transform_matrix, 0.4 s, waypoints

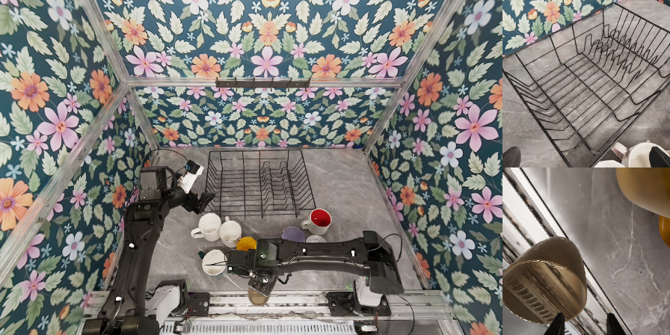R 50 18 111, 0 -3 -100, 87 -49 1, 31. L 300 228 273, 65 -54 -53, -64 -77 0, 96. Camera -122 65 899, 63 -1 -77, 0 -100 0
right matrix: 0.490 0.872 -0.001 0.050 0.871 -0.490 -0.029 0.018 -0.026 0.014 -1.000 0.111; gripper: 0.031
left matrix: 0.411 -0.641 0.648 0.300 -0.338 -0.767 -0.545 0.228 0.847 0.004 -0.532 0.273; gripper: 0.096

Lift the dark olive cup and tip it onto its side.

right matrix: 0.491 0.871 0.006 0.051 0.871 -0.491 -0.011 0.022 -0.007 0.011 -1.000 0.067; gripper: 0.030
left matrix: 0.410 -0.642 0.648 0.300 -0.339 -0.767 -0.545 0.228 0.847 0.004 -0.532 0.273
